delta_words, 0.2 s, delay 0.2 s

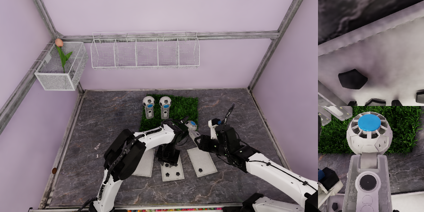R 190 760 417, -45 66 60, 86 51 9, 47. L 32 861 345, -5 98 -20, 96 0 -28, 33. Camera 878, -1 77 64, 100 1 0

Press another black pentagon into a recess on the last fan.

R close 45 L left 2 down 9 near 2 tipnear 1 tipleft 1 close 13
